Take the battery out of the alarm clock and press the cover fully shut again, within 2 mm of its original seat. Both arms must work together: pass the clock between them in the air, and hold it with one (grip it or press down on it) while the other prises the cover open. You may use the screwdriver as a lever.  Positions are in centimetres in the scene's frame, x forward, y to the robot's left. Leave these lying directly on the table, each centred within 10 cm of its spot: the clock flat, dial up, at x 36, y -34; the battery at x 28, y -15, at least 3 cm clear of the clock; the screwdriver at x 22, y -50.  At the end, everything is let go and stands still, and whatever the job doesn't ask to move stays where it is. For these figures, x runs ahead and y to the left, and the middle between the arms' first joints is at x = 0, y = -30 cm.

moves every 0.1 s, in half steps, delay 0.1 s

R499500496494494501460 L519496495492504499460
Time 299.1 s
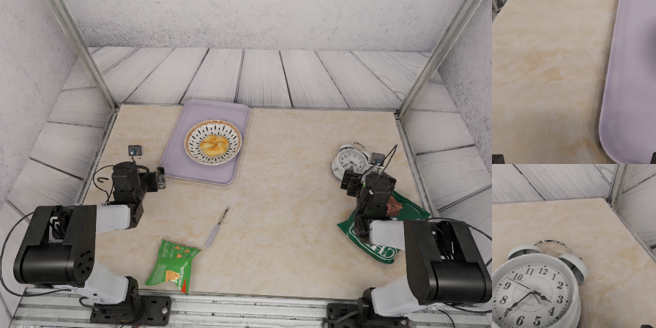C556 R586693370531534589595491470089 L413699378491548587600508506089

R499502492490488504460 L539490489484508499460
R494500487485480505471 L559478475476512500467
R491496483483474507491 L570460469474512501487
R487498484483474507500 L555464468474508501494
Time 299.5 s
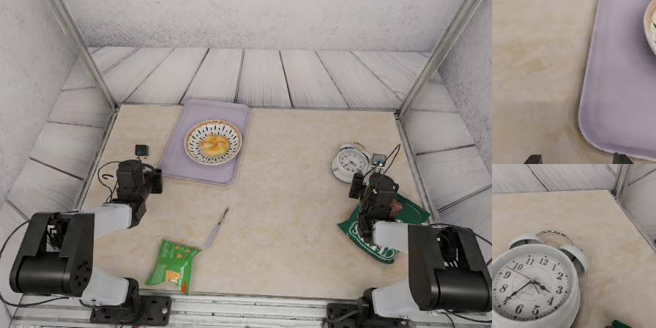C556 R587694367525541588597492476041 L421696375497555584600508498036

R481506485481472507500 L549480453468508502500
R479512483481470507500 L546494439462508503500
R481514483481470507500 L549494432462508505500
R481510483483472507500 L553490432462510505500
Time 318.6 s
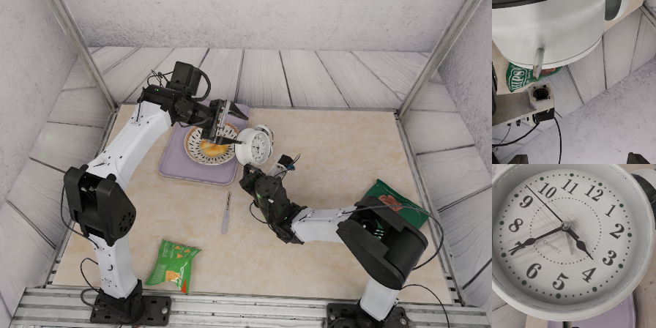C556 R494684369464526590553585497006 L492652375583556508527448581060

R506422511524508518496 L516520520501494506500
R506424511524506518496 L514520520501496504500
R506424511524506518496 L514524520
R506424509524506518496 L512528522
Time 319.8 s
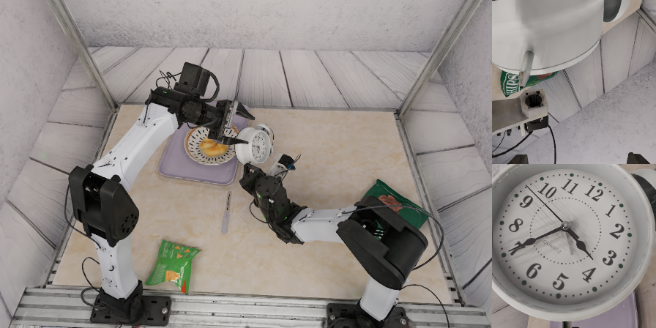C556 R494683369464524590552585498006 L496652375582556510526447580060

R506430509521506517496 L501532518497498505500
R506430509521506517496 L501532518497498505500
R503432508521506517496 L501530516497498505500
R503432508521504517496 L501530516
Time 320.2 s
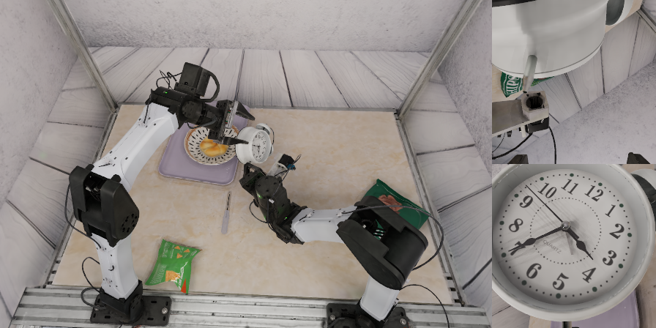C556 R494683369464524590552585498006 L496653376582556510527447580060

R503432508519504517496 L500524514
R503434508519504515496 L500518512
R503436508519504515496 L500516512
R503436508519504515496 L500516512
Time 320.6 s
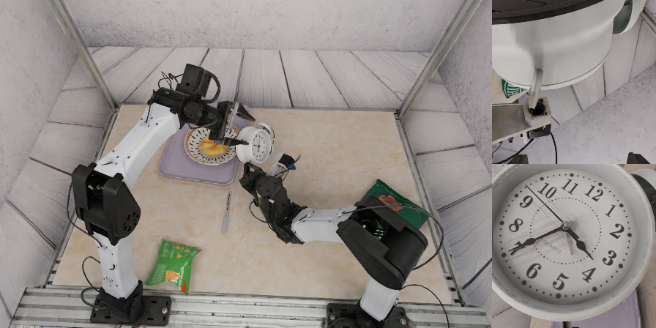C556 R494683369465523591552586498006 L496654376582557509527448581060

R503436508519504515496 L500516512
R503436508519504515496 L500516512
R503436508519504515496 L500516512
R503438506519504515496 L500512510
R503444506517504513496 L499506508
R503460504512502510496 L499498504
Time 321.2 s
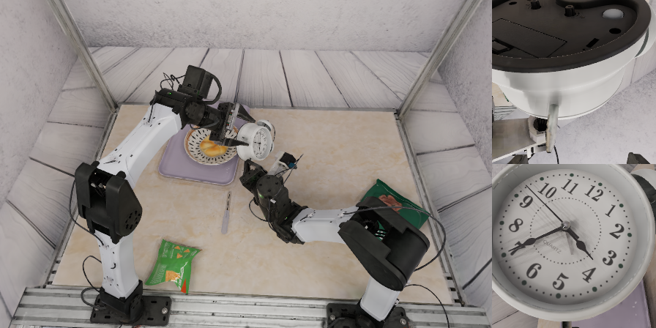C556 R494679370465519592549587501006 L496657377581558509527449582060

R500476502507500507496 L498494502
R498484502505500505496 L498494502
R498484502505500505496 L498494502
R498484502505500505496 L498494502
R498484502505500505496 L498494502
R498484502505500505496 L496496503502500498500
R498484502505500505496 L492498501501500494500
R498486502505500505496 L494498501
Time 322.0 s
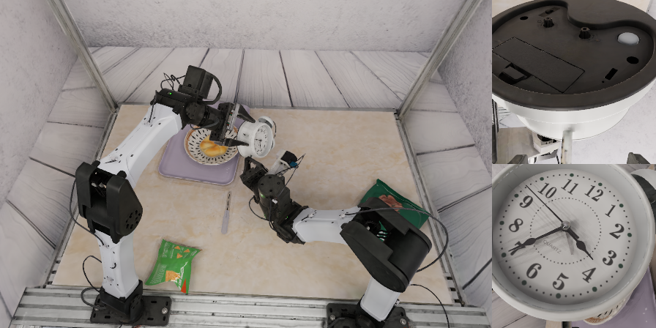C556 R494676370465515593547588503006 L497657377581558510527448581060

R498488500 L495500497
R500492500 L495494495
L495494493
L495496493
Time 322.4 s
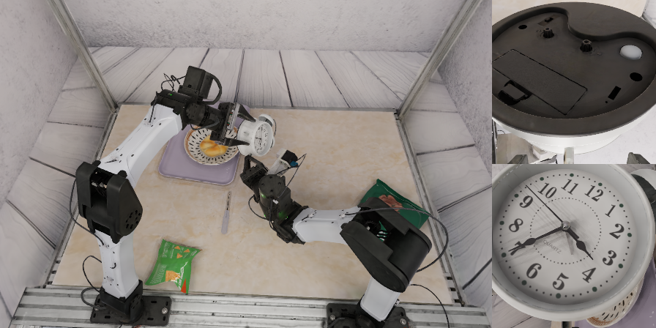C556 R494675370465513593546589504006 L497657378582557510527448581060

L494496491
L494496491
L494496491
L492496491
L492496491
L495494493
L495492493
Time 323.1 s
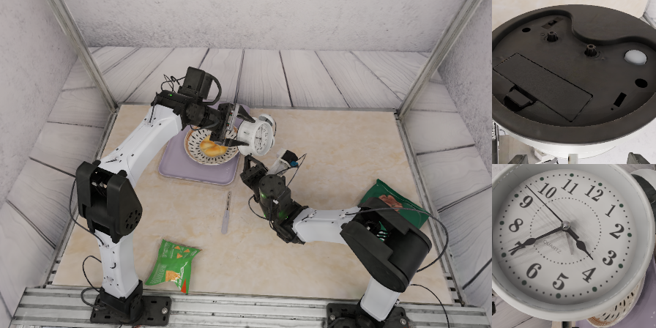C556 R494675370465513593546589505006 L496658378582557510526448581060

L497492492
L497492492
L497492492
L497492492
L497492492
L495492493
L495492493
L495492493
L497490494
L497490494
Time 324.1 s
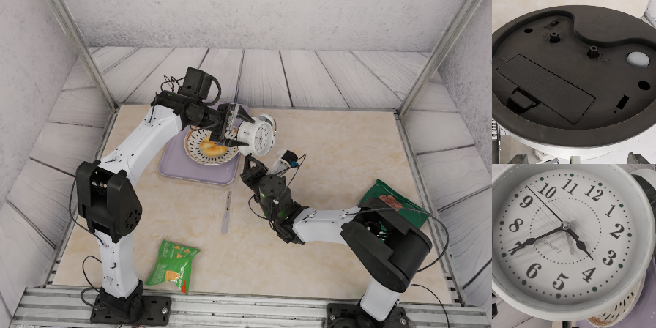C556 R494675370465513593546589505006 L496658378582557509526449582060

L497488494
L497488494
L497488494
L497488494502500498460
L495490495502500498460
L495490497502500500460
L497488496502500500479
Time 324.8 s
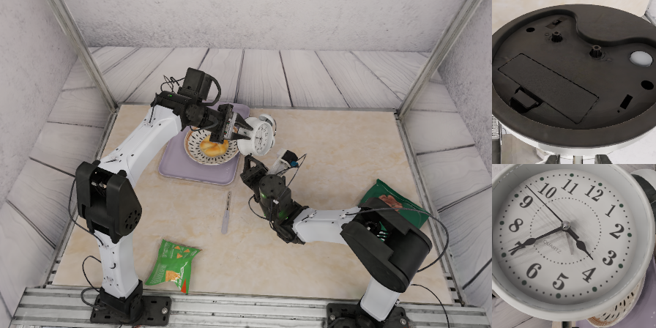C556 R494675370465513593546589505006 L496658377582556509526449582006

L497488496502500500494
L498488498502500500494
L498488498502500500494
L497488496
L497488496
L497488496
L497488496
L497488496
L497488496
L497490496
L498490498
L498490498
L498492498
L498492498
L500492498
L500492498
L500492498
L498492498
L498492498
L500492498
L500492498
L500492498
L498492498
L498492498
L498492498
L500492498
L498492498
L498492498
R500504500500500498532 L500492498
R500504500500500498532 L500492498
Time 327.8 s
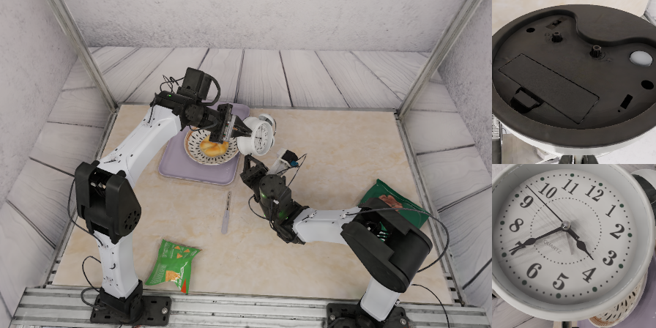C556 R494674370465512593545589506015 L496658377582557509527449582006

R500506500498500498521 L500490500
R502516502495500495500 L503486504505500495495
R502518502495500495500 L505486503505500495495
R500518500495500495500 L505486503505500495495
R500518500495500495500 L505486503507502495495
R500518500495500495500 L505486503507502495495
R508514476493500495500 L505486503507502495495
R516512454493500495500 L505486503505502495495
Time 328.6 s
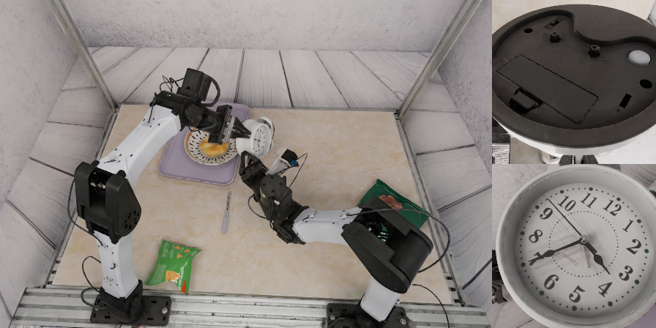C556 R494672370464510593544589508036 L495659377581558508527451583006

R517522436488502490500 L505486503505502495495
R510542427483502485500 L505484503507502495495
R484578444473504472500 L501488508518504497495
R471608460463506462500 L498492513528506499495
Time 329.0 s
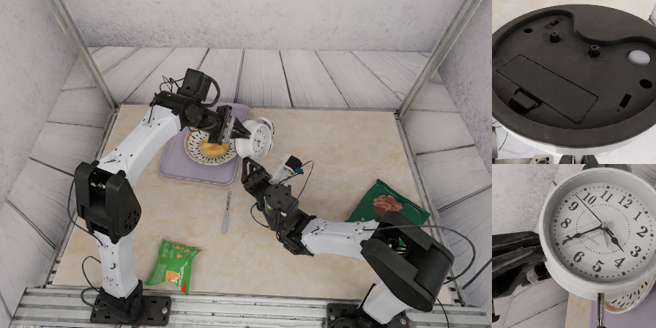C556 R494669359462510592544589509036 L495659376581558508527451583006

R463624472459508452500 L495496519539508503495
R459626475458508446500 L494494525550510505495
R466634467459508440500 L493492532558514506495
R475636460460508436500 L490492534562514507495
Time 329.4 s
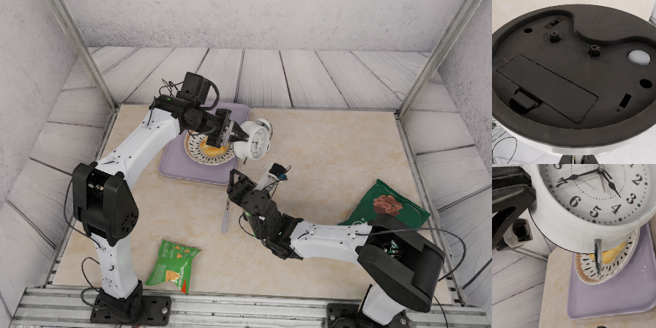C556 R484677355465527589558581498036 L493662376579560512532443576006

R487630451464508433500 L490492536567516511495
R495622448468510433500 L489492539569516512495
R506612444471510430500 L489488539571516512495
R512604443475510427500 L487486541571516512495
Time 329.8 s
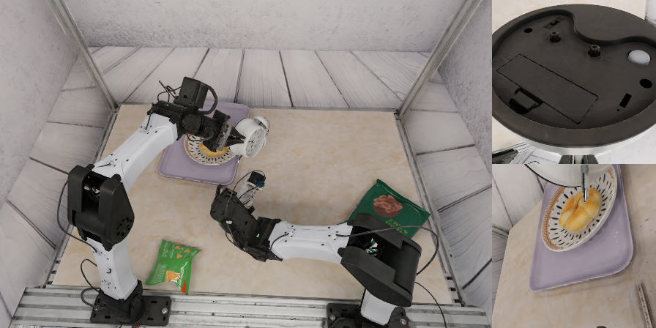C556 R477686349471543585573567491036 L491665378576563518541433561006

R522594439481508426500 L487484541571516514495
R530586438485508425500 L488482545572516516495
R538576439488506423500 L488480545574516517495
R540564440492506422500 L485478543574516517495
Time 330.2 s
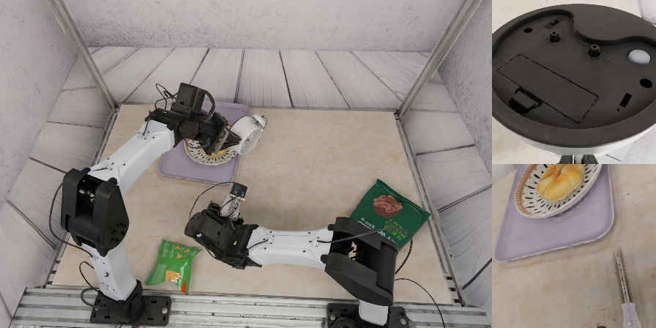C556 R472692340482554582588547488036 L488668380572564527551425541006

R545552441497504423500 L483476544574514519495
R549544443501504423500 L483474544574514519495
R552548450503504426500 L484470546574514519495
R552554458506502432500 L482468548573514522495
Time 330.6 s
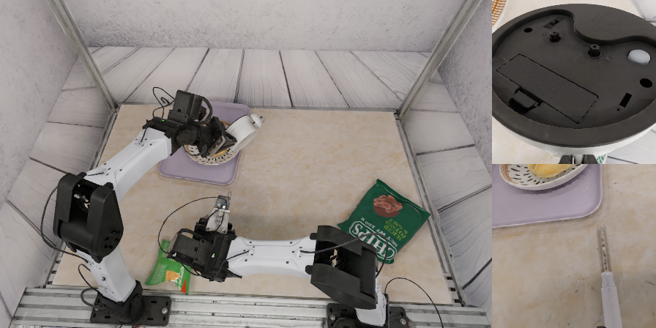C556 R470695329494559581597521491036 L484671381567564537563424517006

R554568474506504444500 L482466548573514524495
R553574489507506456500 L480464546575512523495
R546560498504506467500 L479464544574512526495
R545544500505506473500 L479462544574512526495
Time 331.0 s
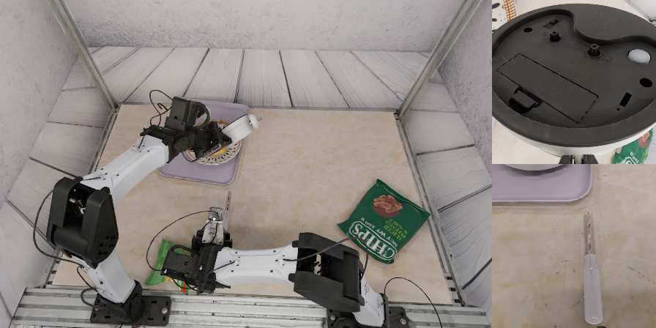C556 R471700326501558581599509492036 L481673382563564544572430499006

R542534499506506475500 L478458547574512528495
R540532499504506475500 L475456545574510528495
R540530499504506475500 L475454543574510528495
R538532499504506475500 L475452543574508530495
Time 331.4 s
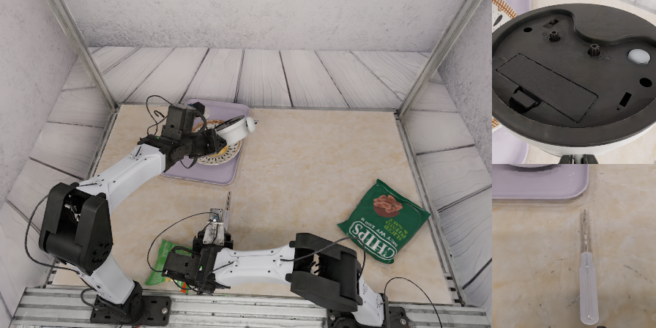C556 R472702326502558581599508492036 L476675383557562554581446477006

R538530499504504475500 L475448543572508530495
R538530499504504475500 L473446541573508532495
R538530499504504475500 L473444541570506530495
R538532499504504475500 L474444539566504529495
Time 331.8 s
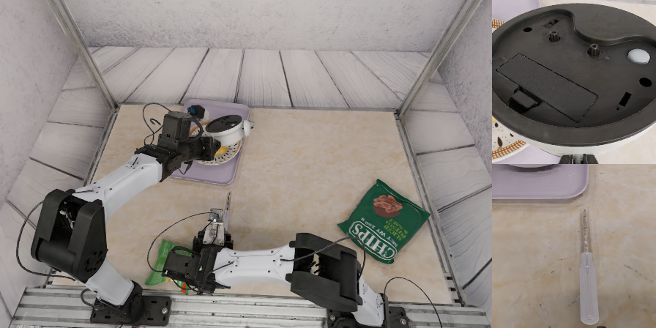C556 R472702326502558581599509492036 L471677383551559563586466463006

R538532499504504475500 L481442540559502522495
R538532499504504475500 L484440537556502519495
R540532499504504475500 L484440535554502517495
R540532499503504473500 L488440535547500512495
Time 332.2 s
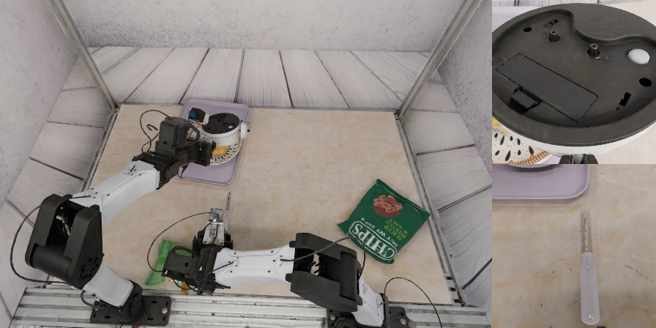C556 R472702326501558581599509492036 L468677383546556569588482455006

R540532499503506473500 L487440533547498512495
R540530499503506473500 L487440533547498512495
R538530499504504475500 L489442530542498509495
R538530499504504475500 L495442531537498504495
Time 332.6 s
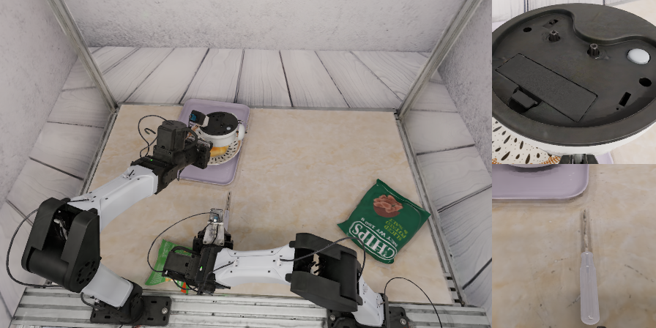C556 R472702326502558581599509492036 L466677383543554572588493453006

R538530499504504475500 L500440533534496498495
R538530499504504475500 L500442533532496496495
R538530499503504473500 L501442530530496495495
R540530499503504473500 L501444528528496495495
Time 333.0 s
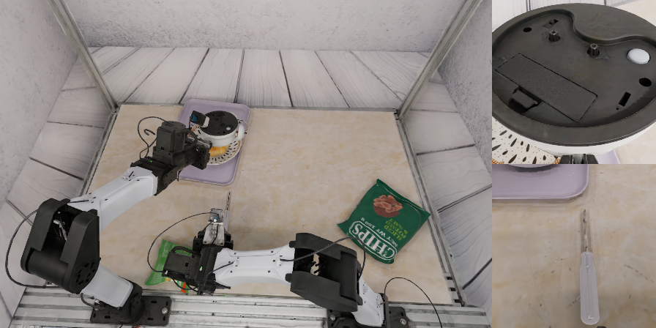C556 R472702326502558581599509492036 L466677384543553573587496452006

R540530499503504473500 L501444528528496495495
R538530499504504475500 L501444528528496495495
R538530499504504475500 L501444528528496495495
R538530499504504475500 L501444528528496495495
R538530499504504475500 L501444528528496495495
R540530499503504473500 L501446528527496493495
R536528498502504475500 L502452524523498494495
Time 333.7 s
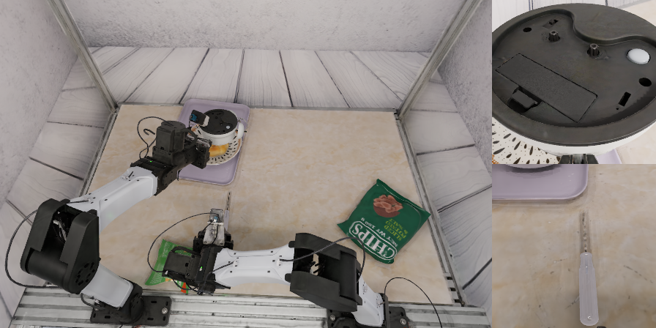C556 R472702326502557582599508491036 L465675385542551575588498452006

R534526498502504477500 L503460520519498495495
R534524498502504479500 L505470515515498495495
R532524498502504479500 L504472513513498496495
R532524498502504479500 L504474513513500496495
